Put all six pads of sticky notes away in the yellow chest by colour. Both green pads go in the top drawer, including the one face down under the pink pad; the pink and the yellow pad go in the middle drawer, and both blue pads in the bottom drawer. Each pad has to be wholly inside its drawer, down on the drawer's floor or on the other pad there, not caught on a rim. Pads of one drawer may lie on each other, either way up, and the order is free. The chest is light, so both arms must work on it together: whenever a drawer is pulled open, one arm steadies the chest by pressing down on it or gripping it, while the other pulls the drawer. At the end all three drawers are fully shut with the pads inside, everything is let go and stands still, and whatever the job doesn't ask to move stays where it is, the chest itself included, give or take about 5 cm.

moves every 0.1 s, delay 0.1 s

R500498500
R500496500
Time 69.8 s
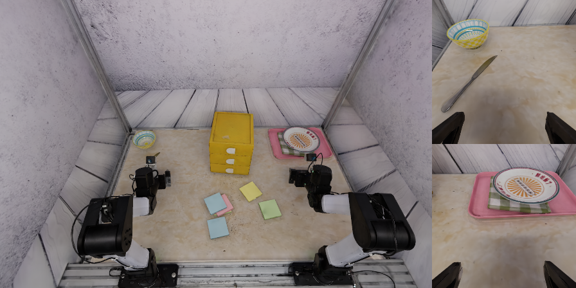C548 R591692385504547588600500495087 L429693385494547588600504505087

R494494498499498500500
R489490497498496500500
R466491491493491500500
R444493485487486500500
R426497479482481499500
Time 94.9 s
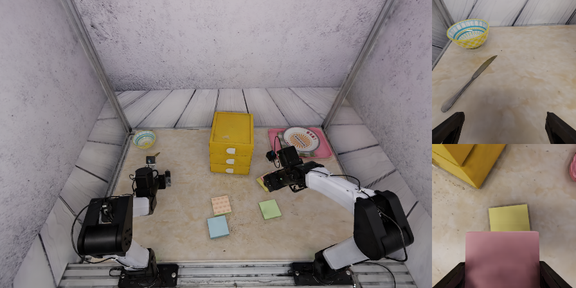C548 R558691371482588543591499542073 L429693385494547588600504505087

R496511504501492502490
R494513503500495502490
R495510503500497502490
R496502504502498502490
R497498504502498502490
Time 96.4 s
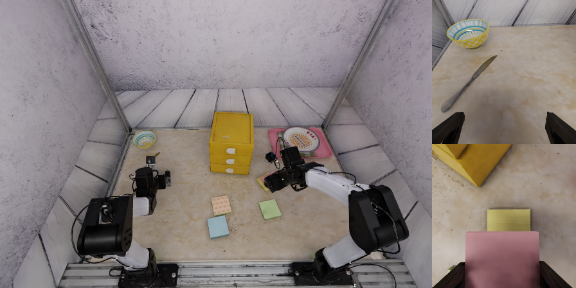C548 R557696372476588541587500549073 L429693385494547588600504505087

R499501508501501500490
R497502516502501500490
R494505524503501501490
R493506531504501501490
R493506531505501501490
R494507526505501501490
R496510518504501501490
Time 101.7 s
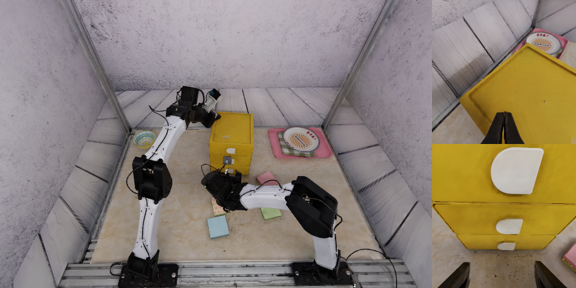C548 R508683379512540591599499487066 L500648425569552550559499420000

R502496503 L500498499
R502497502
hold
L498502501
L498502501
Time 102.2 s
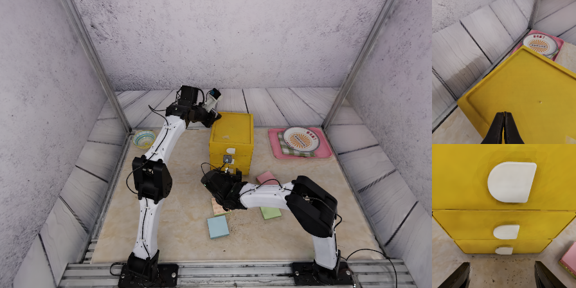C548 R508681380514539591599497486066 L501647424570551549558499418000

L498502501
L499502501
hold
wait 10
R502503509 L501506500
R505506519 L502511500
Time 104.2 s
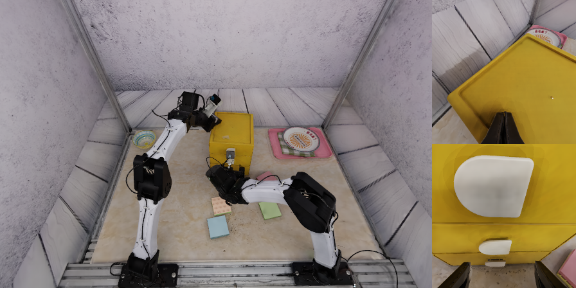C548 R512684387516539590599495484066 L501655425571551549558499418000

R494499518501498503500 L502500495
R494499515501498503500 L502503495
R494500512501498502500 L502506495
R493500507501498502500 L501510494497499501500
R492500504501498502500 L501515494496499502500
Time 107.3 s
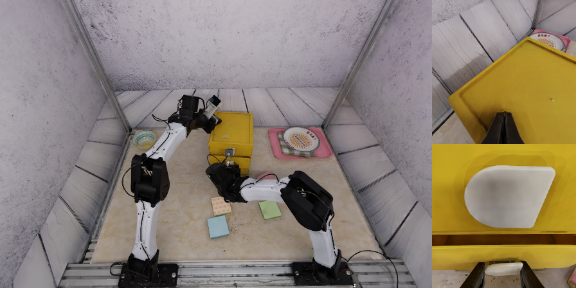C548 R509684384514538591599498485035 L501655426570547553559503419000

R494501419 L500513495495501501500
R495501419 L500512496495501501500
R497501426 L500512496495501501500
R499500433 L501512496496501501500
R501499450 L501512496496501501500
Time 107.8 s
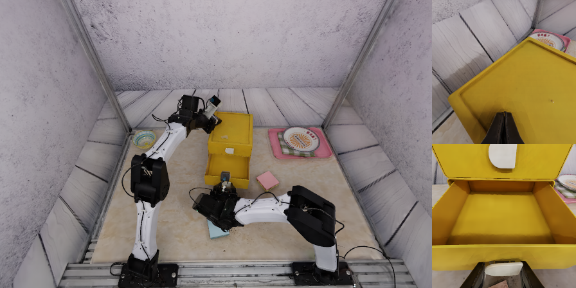C548 R505684358515536592599498484035 L501655426570548553559502419000

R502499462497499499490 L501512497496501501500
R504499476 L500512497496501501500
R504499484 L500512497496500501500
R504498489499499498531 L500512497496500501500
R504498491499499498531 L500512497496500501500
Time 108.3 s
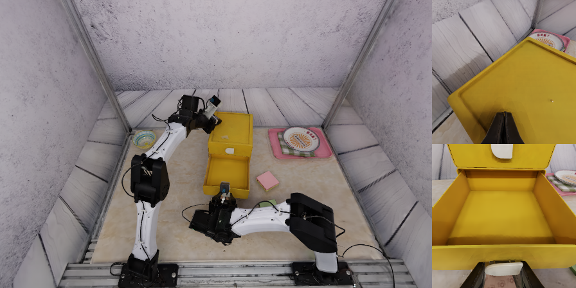C548 R504684351514538592599500485044 L501655425570548553559502419000

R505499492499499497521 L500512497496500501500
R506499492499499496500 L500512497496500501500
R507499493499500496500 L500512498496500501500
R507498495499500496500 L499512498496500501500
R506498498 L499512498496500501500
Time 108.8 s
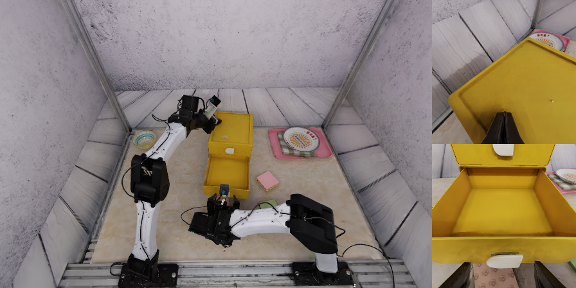C548 R504684349514538591599498485065 L501655425570548553559502419000

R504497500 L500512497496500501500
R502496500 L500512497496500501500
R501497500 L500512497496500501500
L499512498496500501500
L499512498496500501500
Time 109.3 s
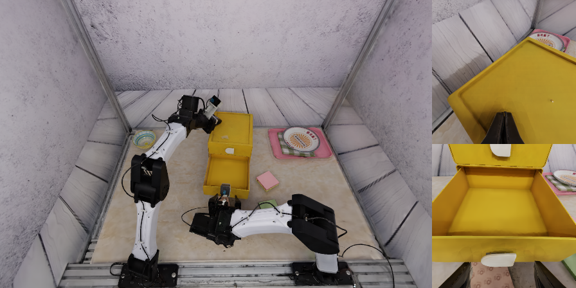C548 R505683349515539591599497485065 L501655425570548553559502419000

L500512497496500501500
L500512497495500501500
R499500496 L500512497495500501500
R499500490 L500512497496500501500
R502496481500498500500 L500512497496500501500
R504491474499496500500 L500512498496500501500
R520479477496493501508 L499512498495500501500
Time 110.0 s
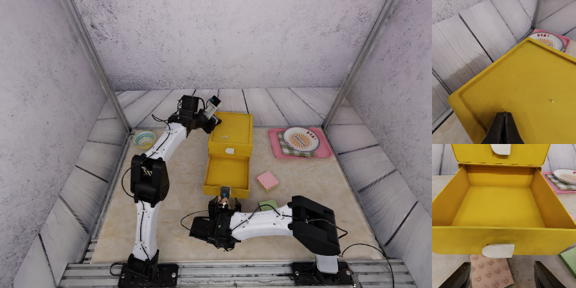C548 R504682344512539591599498488065 L501655425570548553559503419000

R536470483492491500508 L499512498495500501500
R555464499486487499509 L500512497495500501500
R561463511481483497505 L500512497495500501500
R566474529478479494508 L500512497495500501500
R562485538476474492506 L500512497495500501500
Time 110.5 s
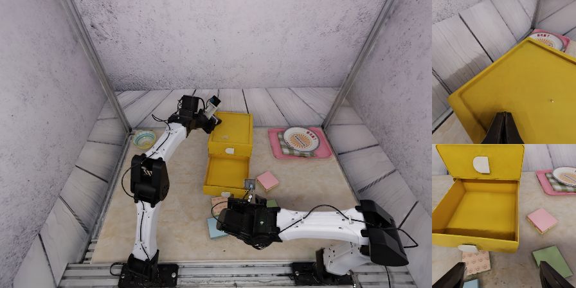C548 R528664344499552585600505498079 L501655425570548553559503419000

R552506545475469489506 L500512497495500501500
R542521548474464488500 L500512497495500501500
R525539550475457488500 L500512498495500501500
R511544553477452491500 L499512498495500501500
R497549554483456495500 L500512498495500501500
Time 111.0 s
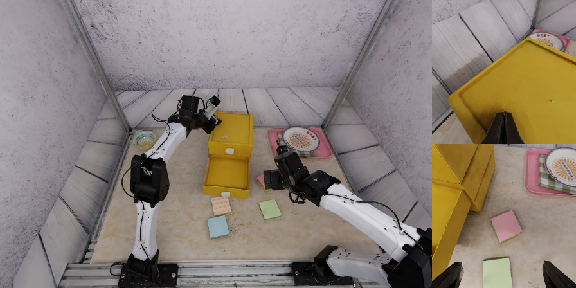C548 R557671365492580560598496518085 L501655425570548553559503419000

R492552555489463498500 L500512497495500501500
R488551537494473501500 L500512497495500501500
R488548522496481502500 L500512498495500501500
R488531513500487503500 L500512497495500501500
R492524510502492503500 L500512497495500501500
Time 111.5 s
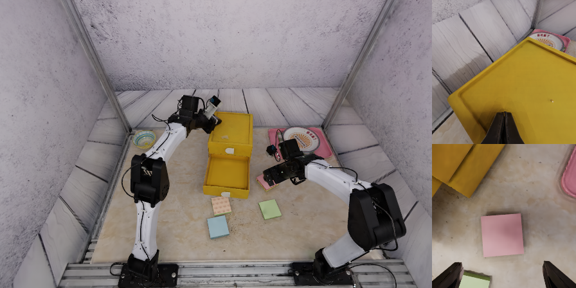C548 R557691376481589542590499544085 L501655425570548553559502419000

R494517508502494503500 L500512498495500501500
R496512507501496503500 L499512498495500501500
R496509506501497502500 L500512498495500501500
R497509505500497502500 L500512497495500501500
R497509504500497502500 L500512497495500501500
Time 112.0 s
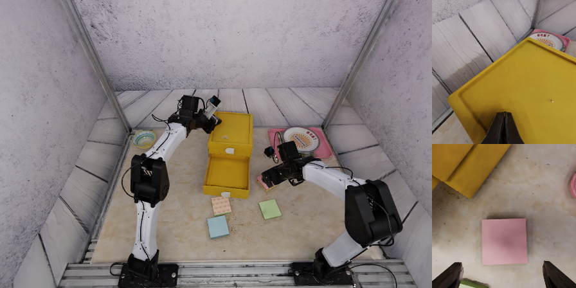C548 R556693377479588543589499546085 L501655425570548553559502419000

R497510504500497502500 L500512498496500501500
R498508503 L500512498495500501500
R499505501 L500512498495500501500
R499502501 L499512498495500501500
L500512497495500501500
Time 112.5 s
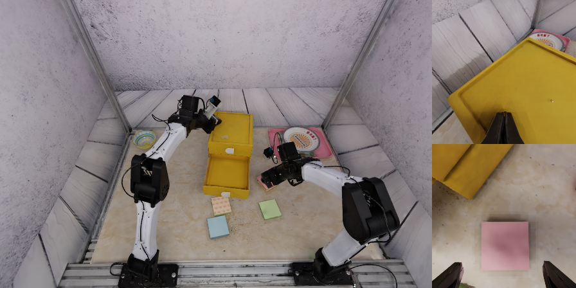C548 R555695378477588542587500549085 L501655425570548553559502419000

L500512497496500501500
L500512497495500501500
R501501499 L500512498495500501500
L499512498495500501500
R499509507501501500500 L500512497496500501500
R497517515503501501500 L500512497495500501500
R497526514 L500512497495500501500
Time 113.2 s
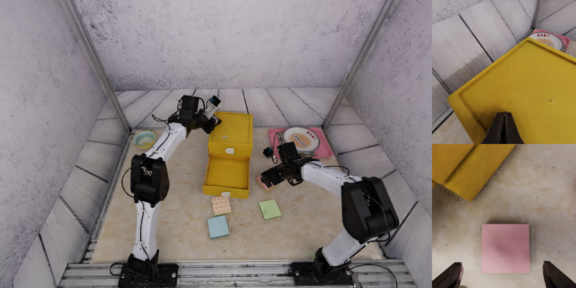C548 R555698379476587542587500549085 L501655425570548553559502419000

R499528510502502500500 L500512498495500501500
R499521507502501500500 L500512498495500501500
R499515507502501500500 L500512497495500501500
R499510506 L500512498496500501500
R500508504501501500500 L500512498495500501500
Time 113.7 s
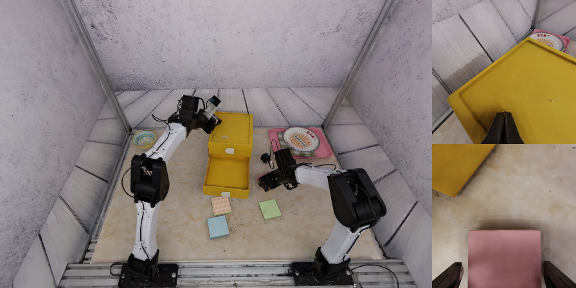C548 R555709380476588541587500549085 L501655425570548553559502419000

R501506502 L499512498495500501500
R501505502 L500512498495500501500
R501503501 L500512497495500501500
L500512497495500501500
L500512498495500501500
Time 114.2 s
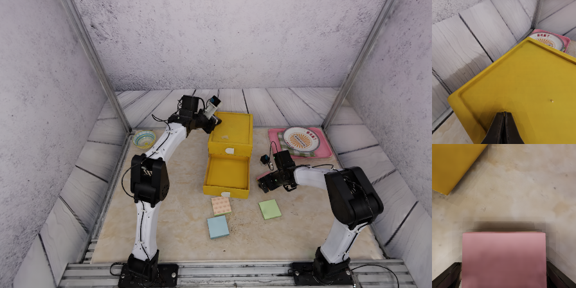C548 R555711380477588541587500549085 L501655425570548553559502419000

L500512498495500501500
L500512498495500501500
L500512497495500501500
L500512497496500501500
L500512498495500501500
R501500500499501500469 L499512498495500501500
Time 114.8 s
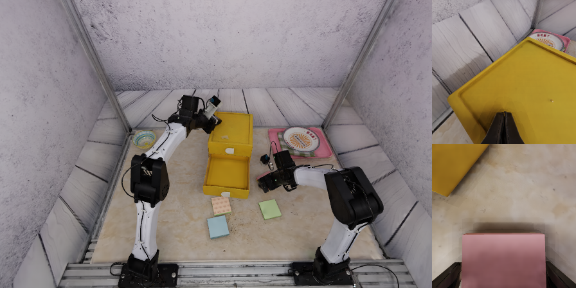C548 R555711381476588542587500549085 L501655425570548553559502419000

R501500500499501500469 L499512498495500501500
R500500500499501500482 L500512497495500501500
R500500500499501500482 L500512497495501501500
R500491504502501500482 L500512497495500501500
R499483508505501501490 L500512497495500501500
R500465504505501501490 L501512497495501501500
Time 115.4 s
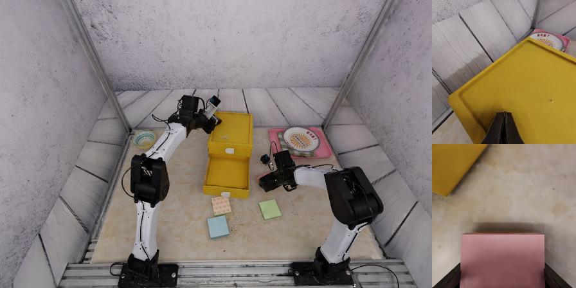C548 R555711381476588542588500548074 L501655425570548553559502419000

R502447501505501501490 L500512498496500501500
R504422495504506501490 L500512498496500501500
R504404492505511502490 L500512497496501501500
R496403483502517501490 L500512498496500501500
R490412473497521500490 L500512498496500501500
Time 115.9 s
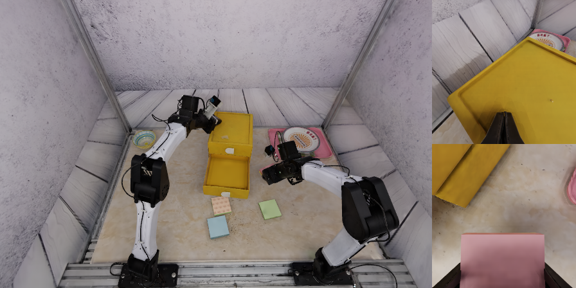C548 R557686381480585549592499539074 L501655425570548553559502419000

R470429469494523499490 L501512497496501501500
R459440470493525499490 L500512498496500501500
R448454477495527498490 L500512498496500501500
R441467485495529498490 L500512498496500501500
R440487490496531497490 L500512498496500501500
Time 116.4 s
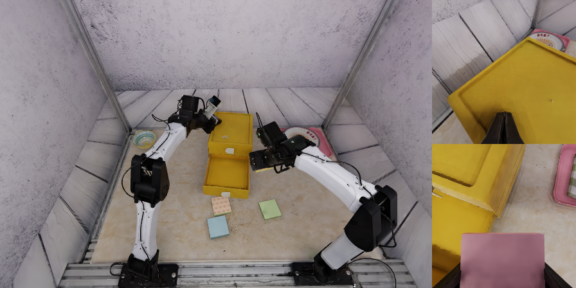C548 R533661375490587549598501518074 L501655425570548553559502419000

R441497492497533497490 L500512498496500501500
R447505499501530500490 L500512498496500501500
R450508507505526503490 L500512498496500501500
R470517506506519503490 L500512498496500501500
R485522505506512502490 L500512498496500501500
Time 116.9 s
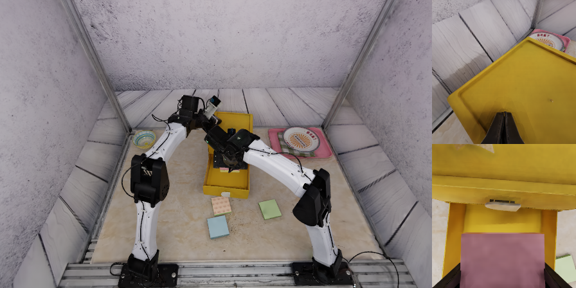C548 R506667376503588547599502489073 L501655425570548553559502419000

R499527500504507500490 L500512498496500501500
R502529500504504499490 L499512498496500501500
R501523501505502500490 L500512498496500501500
R499514502506501501490 L500512498496500501500
R498507503507500502490 L500512498496500501500
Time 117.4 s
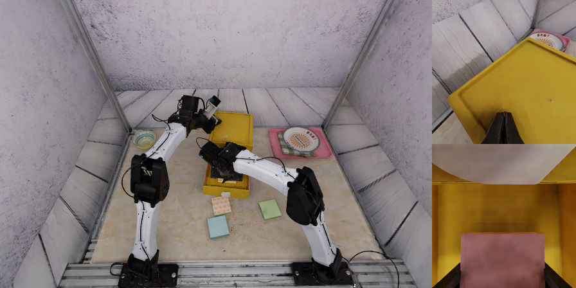C548 R508686374511590543599496483074 L501655425570548553559502419000

R499503502507500502490 L499512498496500501500
R500500501506500501490 L500512498496500501500
R501496500505500501490 L500512498496500501500
R501496498503499500490 L500512498496500501500
R501497496 L500512498496500501500
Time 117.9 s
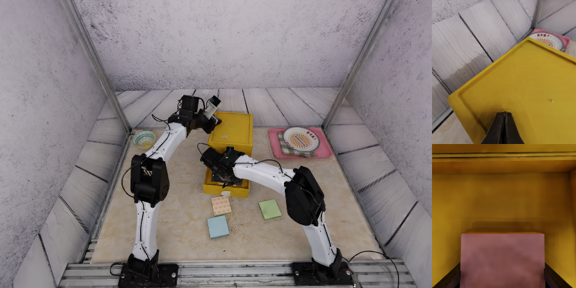C548 R508690375510588546598498482074 L501655425570548553559502419000

R501497496 L500512498496500501500
R501497496 L500512498496500501500
R501497495 L499512498496500501500
R501497495 L499512498496500501500
R501497495 L500512498496500501500
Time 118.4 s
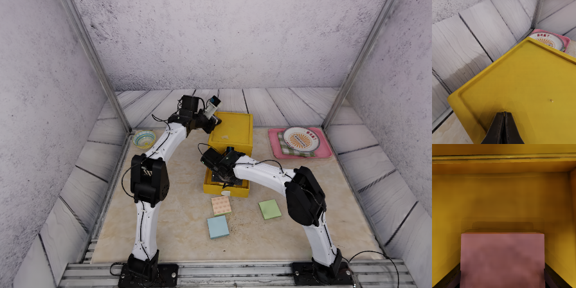C548 R508690375510588547598499482074 L501655425570548553559502419000

R501496495 L500512497496500501500
R501497495 L500512498496500501500
R501497496 L500512498496500501500
R501497497 L500512498496500501500
R502497498 L500512498496500501500
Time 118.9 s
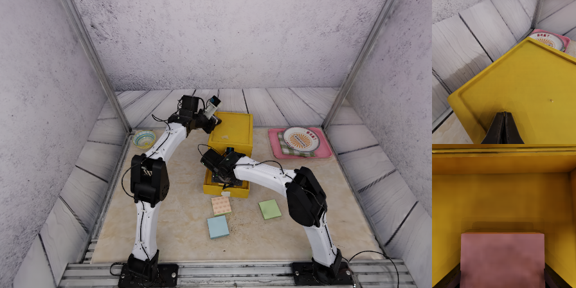C548 R508690374510588547599499483074 L501655425570548553559502419000

R502497499 L500512498496500501500
R502497499 L500512498496500501500
R502497500 L499512498496500501500
R501498501 L499512498496500501500
R501498501 L500512498496500501500
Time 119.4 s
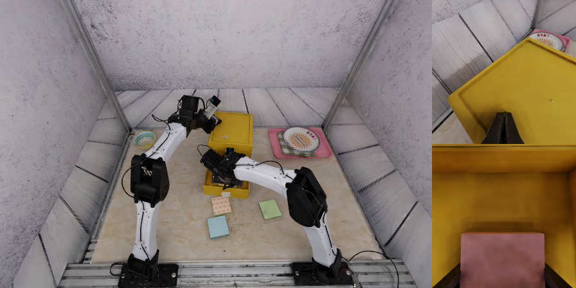C548 R508690373510588547599498483074 L501655425570548553559502419000

R500498502 L500512498496500501500
R500498502 L500512498496500501500
R500498502 L500512498496500501500
R500498502 L500512498496500501500
R500498502 L500512498496500501500
R500498502 L500512498496500501500
R499498502 L499512498496500501500
R500498502 L499512498496500501500
R500498502 L500512498496500501500
R499498501 L500512498496500501500
R499498501501501500514 L500512498496500501500
R499498501501501500511 L500512498496500501500
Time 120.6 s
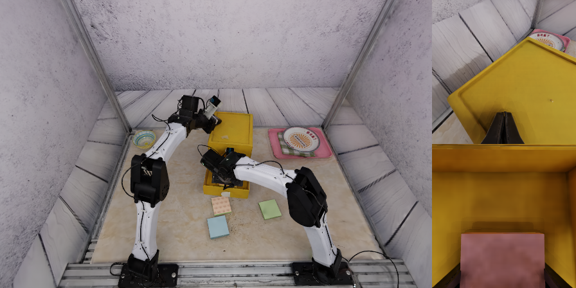C548 R509690373510588547599497484074 L501655425570548553559502419000

R500498501501501500509 L500512498496500501500
R498499502 L500512498496500501500
R494491504502500503500 L500512498496500501500
R490483507503500505500 L500512498496500501500
R492465506503500504500 L500512498496500501500
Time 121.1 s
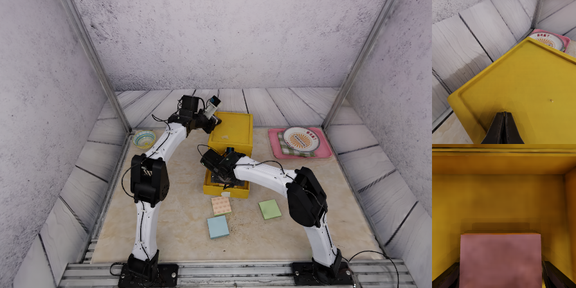C548 R508688374510587548599498483084 L501655425570548553559502419000

R495453503 L499512498496500501500
R504446498500501499500 L499512498496500501500
R512448492499502495500 L500512498496500501500
R512460483505506493500 L500512498496500501500
R508471477512509493500 L500512498496500501500
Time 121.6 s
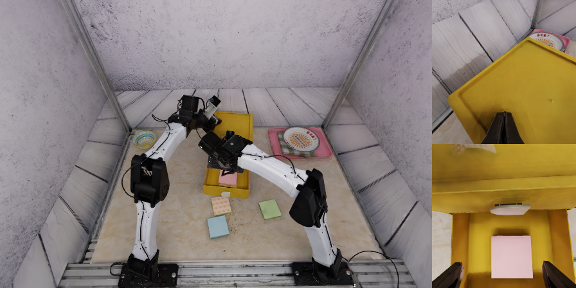C548 R507663377506583555598505482084 L501655425570548553559502419000

R497488457519508494500 L500512498496500501500
R487492443525507497500 L500512498496500501500
R485508436529505499494 L500512498496500501500
R482520439531504501494 L500512498496500501500
R487541453529503500491 L499512498496500501500
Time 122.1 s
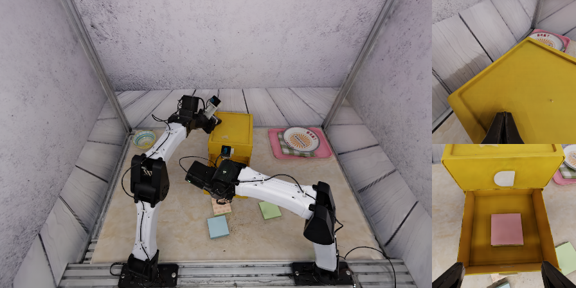C548 R502662351512565575599500483079 L501655425570548553559502419000

R489551465527502499494 L499512498496500501500
R496551486523501499492 L500512498496500501500
R499550500519500497495 L500512497496500501500
R505540519514502496495 L500512498496500501500
R509530531510502496500 L500512498496500501500
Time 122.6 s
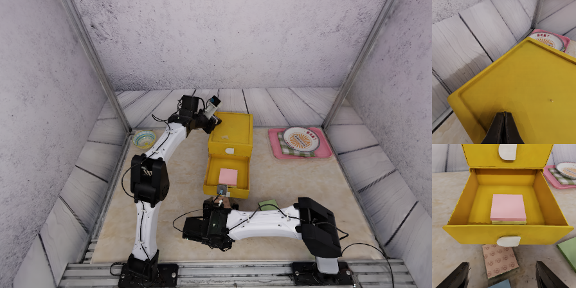C548 R501678342512544589599500486068 L501655425570548553559502419000

R505517546507501498500 L500512498496500501500
R502511555505498498500 L500512498496500501500
R502504561503497499500 L499512498496500501500
R504501564502497499500 L500512498496500501500
R508502568501499500500 L500512498496500501500
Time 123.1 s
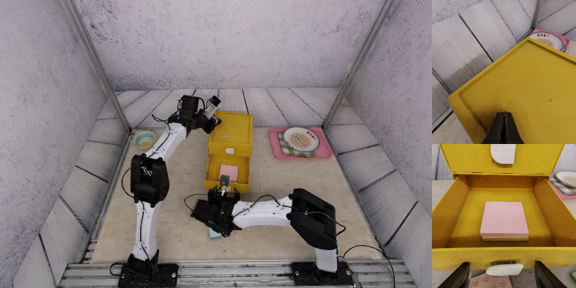C548 R506682362516539591599498484067 L501655425570548553559502419000

R512504569500500500500 L500512498496500501500
R509507565 L500512498496500501500
R504511561499497499500 L500512498496500501500
R496513549499495499500 L500512498496500501500
R494514538499495499500 L499512498496500501500
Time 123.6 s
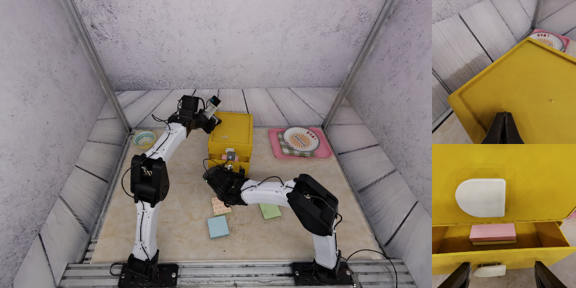C548 R513680387520538591598498479067 L501655425570548553559502419000

R492515525499495500500 L499512498496500501500
R491515517498495500500 L500512498496500501500
R491515511498496500500 L500512498496500501500
R492514509498497501500 L500512498496500501500
R493515508499497501500 L500512498496500501500
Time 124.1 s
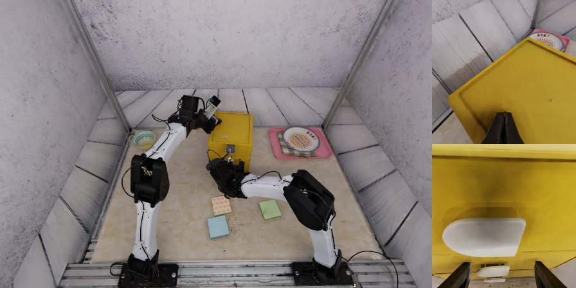C548 R512680391518538591598497482066 L501655425570548553559502419000

R494515507 L500512498496500501500
R494515507 L500512498496500501500
R495515507 L500512498496500501500
R496514506 L500512498496500501500
R499509505 L499512498496500501500
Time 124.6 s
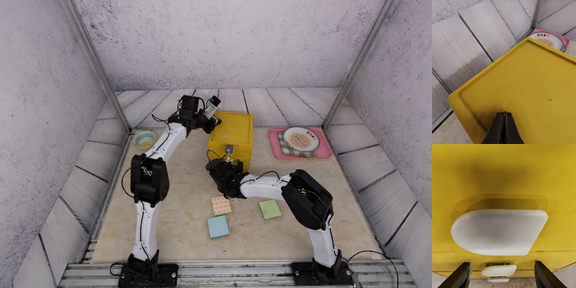C548 R510683392515539591599497485066 L501655425570548553559502419000

R502504504 L499512498496500501500
R503500503 L500512498496500501500
R503500503 L500512498496500501500
R502500497 L500512498496500501500
R501500491 L500512498496500501500
R497502473494498501507 L500512498496500501500
R494504456488495502507 L500512498496500501500
R490507435476489502513 L500512498496500501500
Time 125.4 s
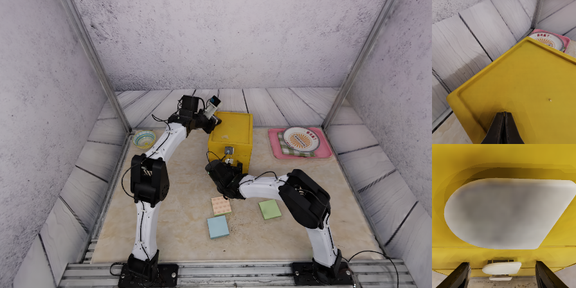C548 R510686390515542590599497485072 L501655425570548553559502419000

R485504419467483503509 L500512498496500501500
R485505410461480502509 L499512498496500501500
R489510407457479500505 L499512498496500501500
R492514417461482498500 L500512498496500501500
R494515427466485498500 L500512498496500501500
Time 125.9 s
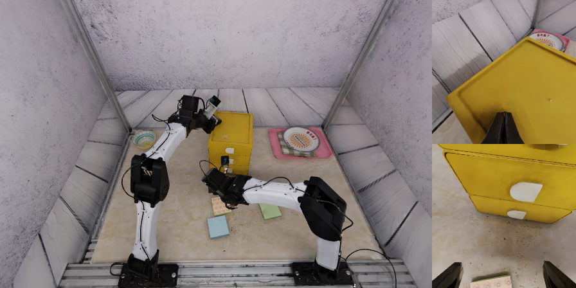C548 R502688364494574567600501508085 L501655425570548553559502419000

R499517448477490498500 L500512498496500501500
R502517464486494498500 L500512498496500501500
R503514477493497499500 L500512498496500501500
R505514481496498499500 L499512498496500501500
R504510484497499499500 L499512498496500501500
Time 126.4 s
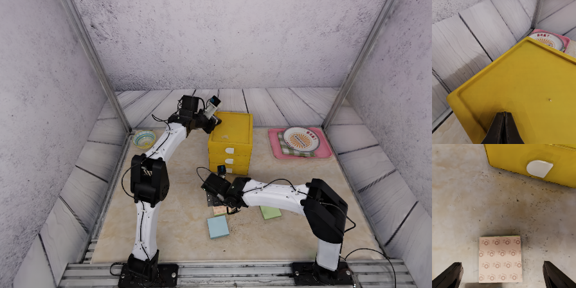C548 R501694355490585552599503516085 L501655425570548553559502419000

R502505486 L500512498496500501500
R501502487 L500512498496500501500
R502502487 L500512498496500501500
R503502487 L500512498496500501500
R503502487 L500512498496500501500
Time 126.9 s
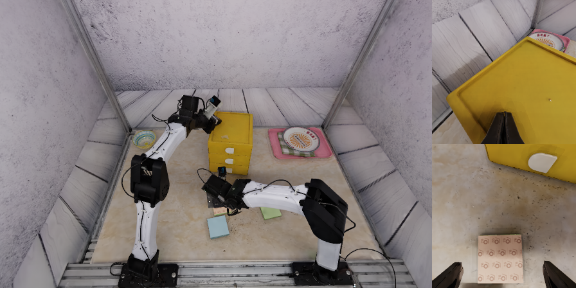C548 R501695354489585552599504516085 L501655425570548553559502419000

R504502488498499498500 L500512498496500501500
R505501491 L500512498496500501500
R505499495 L500512498496500501500
R503496498 L499512498496500501500
R501495499 L499512498496500501500
